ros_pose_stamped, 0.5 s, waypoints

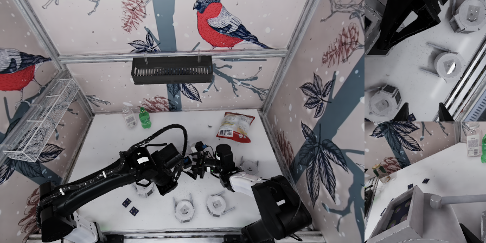R 289 -54 159, 23 95 -20, 90 -29 -32, 78. L 178 3 205, 13 -25 -96, -87 -49 1, 34. Camera -97 -62 895, 65 2 -76, 0 -100 -3
right_pose: {position: {x: 0.2894, y: -0.0538, z: 0.1594}, orientation: {x: -0.680, y: -0.371, z: -0.424, w: 0.468}}
right_gripper: {position: 0.0777}
left_pose: {position: {x: 0.1779, y: 0.0030, z: 0.2055}, orientation: {x: 0.855, y: -0.498, z: 0.122, w: 0.078}}
left_gripper: {position: 0.0343}

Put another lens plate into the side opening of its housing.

right_pose: {position: {x: 0.2870, y: -0.1047, z: 0.1018}, orientation: {x: -0.801, y: -0.353, z: -0.341, w: 0.341}}
right_gripper: {position: 0.0659}
left_pose: {position: {x: 0.1362, y: -0.0363, z: 0.1596}, orientation: {x: 0.891, y: -0.422, z: 0.147, w: 0.079}}
left_gripper: {position: 0.0357}
